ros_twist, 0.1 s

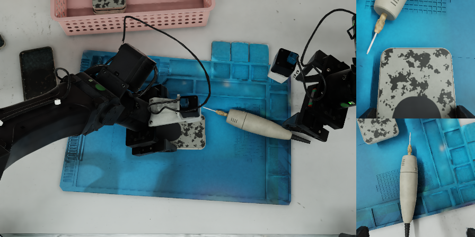R 270 -214 142, 15 46 -88, 94 -35 -2, 86. L 251 7 43, -3 -58 -81, -100 0 3, 70. Camera -5 -6 859, 32 0 -95, 0 -100 0

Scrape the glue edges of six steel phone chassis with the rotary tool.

right_twist: {linear: {x: 0.000, y: 0.000, z: 0.000}, angular: {x: 0.00, y: 0.00, z: 0.00}}
right_gripper: {position: 0.087}
left_twist: {linear: {x: 0.144, y: 0.052, z: 0.148}, angular: {x: -0.06, y: -0.05, z: 0.63}}
left_gripper: {position: 0.029}
